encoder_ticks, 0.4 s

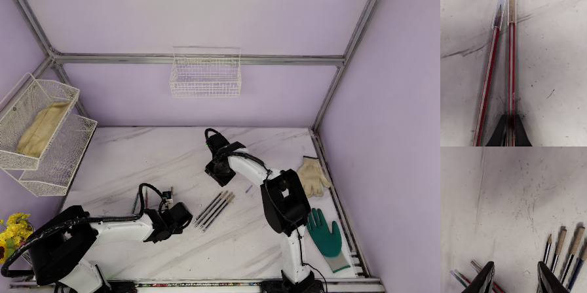R joints 29 118 94 -49 -4 70, 391 -58 82, 21 21 -95, -60 -74 -29, 46. L joints -53 93 41 -21 -26 -53, 238 116 14, 49 7 -87, 8 -100 -3, 6. Camera -117 -57 906, 63 -2 -78, -1 -100 1
2382,3392,3114,1494,2003,2847,46,1450,3110,2514,1806,1751,1449,6

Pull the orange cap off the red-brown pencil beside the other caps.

2382,3392,3113,1494,2003,2847,46,1473,3056,2552,1816,1837,1653,0
